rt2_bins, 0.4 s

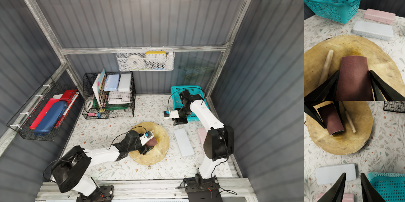R 333 -198 165, 4 41 -91, 100 1 5, 32. L 248 -24 71, 35 -72 -60, -91 -41 -2, 66. Camera -100 -36 899, 65 -3 -76, -8 -100 -3

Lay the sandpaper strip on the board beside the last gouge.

0 128 130 128 128 128 128 163 128 130 111 132 130 128 113
